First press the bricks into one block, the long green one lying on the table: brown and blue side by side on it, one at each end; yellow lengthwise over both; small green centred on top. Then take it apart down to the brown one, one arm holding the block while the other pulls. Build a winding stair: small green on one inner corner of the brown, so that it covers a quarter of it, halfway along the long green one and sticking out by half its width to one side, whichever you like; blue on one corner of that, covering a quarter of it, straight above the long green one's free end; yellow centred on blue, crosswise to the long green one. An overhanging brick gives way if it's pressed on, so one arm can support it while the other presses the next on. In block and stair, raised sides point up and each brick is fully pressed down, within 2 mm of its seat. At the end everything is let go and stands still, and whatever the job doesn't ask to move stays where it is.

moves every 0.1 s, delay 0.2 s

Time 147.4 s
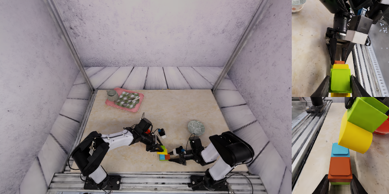C549 R534717310407536499499501600031 L524697324581553474491468406031

L541523530523528495490
L537526519519524494490
L533530514516520493490
L520537505509515495490
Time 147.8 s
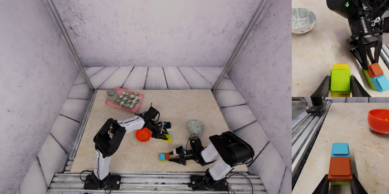C549 R534717310407536499499501600031 L537702340577557470466496406031

L511541501505510497490
L506536499501506499490
L505530498499503499490
L503524498
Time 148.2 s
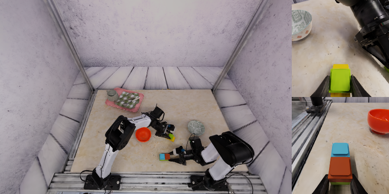C549 R534717310407536499499501600031 L541713342575557467456505410031

L502521496497501500490
L501518494496501501490
L500518493496501502490
L499518492495501503490
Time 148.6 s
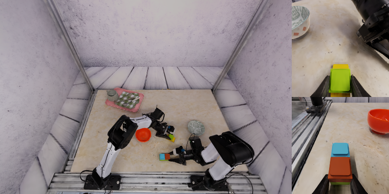C549 R534717310407536499499501600031 L542715343576556467456508411031

L498518492495501503490
L498518492495501503490
L498518492495501503490
L498518493495501504490
